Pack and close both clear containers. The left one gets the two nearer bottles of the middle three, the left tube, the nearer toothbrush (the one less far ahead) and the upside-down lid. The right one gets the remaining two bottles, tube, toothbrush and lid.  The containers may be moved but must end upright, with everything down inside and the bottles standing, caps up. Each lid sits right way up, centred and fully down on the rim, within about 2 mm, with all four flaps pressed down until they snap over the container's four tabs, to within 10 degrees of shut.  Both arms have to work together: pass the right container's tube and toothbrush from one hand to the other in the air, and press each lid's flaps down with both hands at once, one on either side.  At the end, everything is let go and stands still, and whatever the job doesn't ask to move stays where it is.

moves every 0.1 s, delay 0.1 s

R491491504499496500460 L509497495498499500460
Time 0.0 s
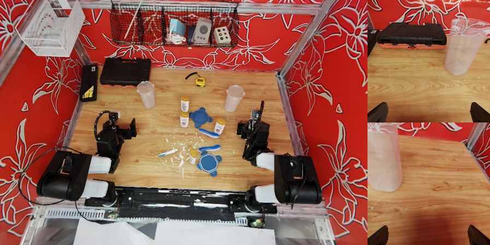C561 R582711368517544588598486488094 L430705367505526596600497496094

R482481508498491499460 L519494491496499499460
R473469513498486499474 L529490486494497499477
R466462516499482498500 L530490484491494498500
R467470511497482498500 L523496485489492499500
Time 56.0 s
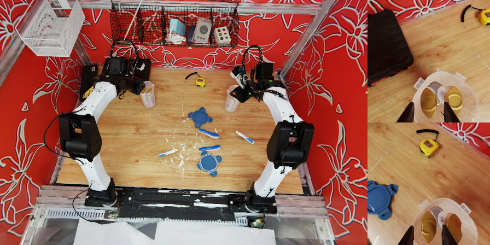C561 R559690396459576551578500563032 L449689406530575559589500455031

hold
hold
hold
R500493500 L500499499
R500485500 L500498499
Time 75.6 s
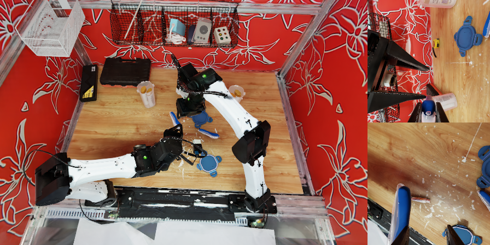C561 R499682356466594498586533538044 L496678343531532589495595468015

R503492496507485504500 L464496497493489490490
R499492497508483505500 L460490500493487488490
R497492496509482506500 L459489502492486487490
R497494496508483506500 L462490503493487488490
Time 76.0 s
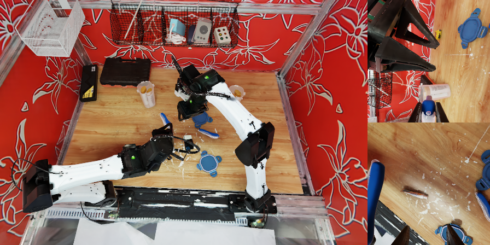C561 R500681354465594497580532552044 L486674342526534590509592463015

R497494495509483506500 L462485505493487487490
R495494494510481506500 L464480508493487485490
R494494494509483506500 L471480507493489486490
R492496493509481506500 L474478511493489484490
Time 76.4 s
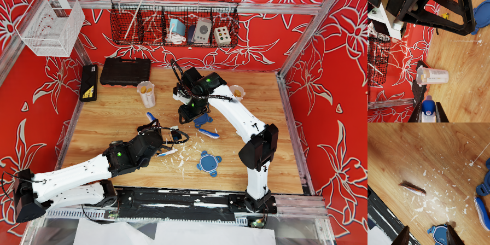C561 R501682351464593497570530565044 L473669345516537591526588460015

R491499492509479506500 L476479515492489484490
R492499494507483505500 L481484513493491487490
R490501492508481505500 L485483518493491485490
R489502491508479506500 L488484522492490484490
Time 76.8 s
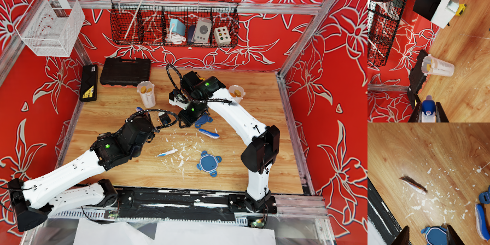C561 R499684348463593495558527577044 L464662350509540591543581460015

R491501492507483505500 L491488520493492487490
R490503492507481505500 L495488524493491485490
R488506491508480506500 L497489528492491484490
R490504493507483505500 L498491525493492486490
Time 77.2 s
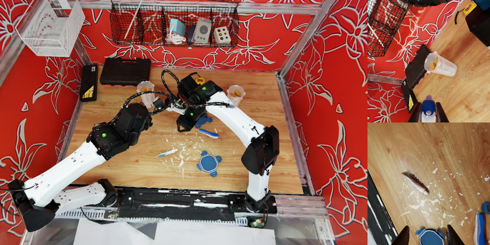C561 R498687345463593493544524587044 L460658357504545589558572462015

R488507492507482505494 L499491528494491484490
R486509492508480506494 L500494530493490483490
R486516489508477506500 L498494540492486480490
R485518488509475506500 L498496543492485479490
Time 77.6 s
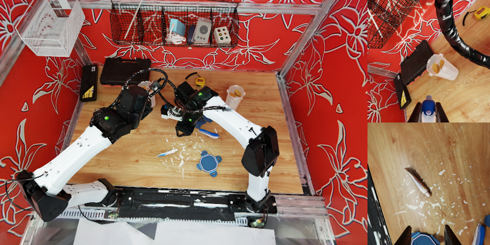C561 R495692341464593490528521594039 L459655368499550586572561466015

R483517489510474507500 L499501540492485478490
R483516491510474508500 L499504539492485478490
R483518492510474509500 L499507539492484477490
R484520493510474509500 L498508539491484477490
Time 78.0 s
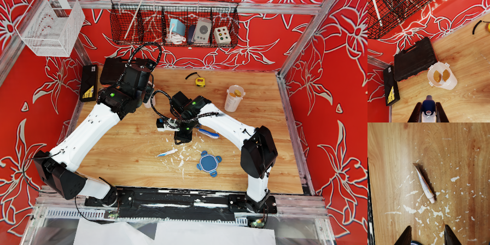C561 R492700336465593487504515599039 L457654382494557582587544476015

R485523494510474509500 L498510539491484477490
R484524495510474510500 L497512540491484477490
R487516498508481508500 L499512526493489483490
R489515501506486507500 L499514523493491485490
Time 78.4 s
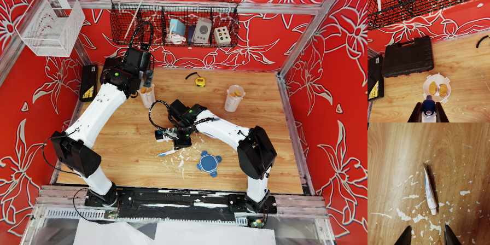C561 R490708333464592486480507598039 L456656396492564577597524490015

R490515502504490506500 L500513520493492486490
R493518501502492505500 L500510525495492487490
R494517500501493504500 L499511521495492489490
R494515500500495503500 L499513516495494491490
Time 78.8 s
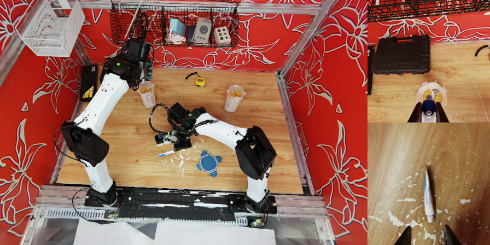C561 R489712334461591488471501596039 L456658403493568573599511498015

R494514501499496502500 L500511513495496492490
R495514500498497501500 L499509513496496493490
R496514499498498501500 L499508512496497494490
R497513498 L499509511496497495490
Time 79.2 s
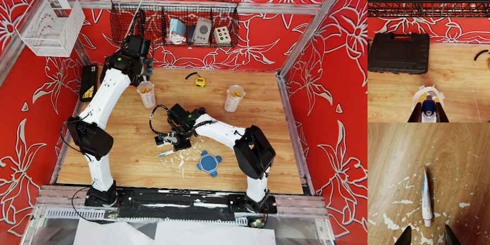C561 R488714334460591488469498595039 L456659407494570571600505503015

R497512498 L499510510496498495490
R497512498 L498510510496498496490
R497511499 L499510509497498496490
R498510498497499500500 L499509507497499497490
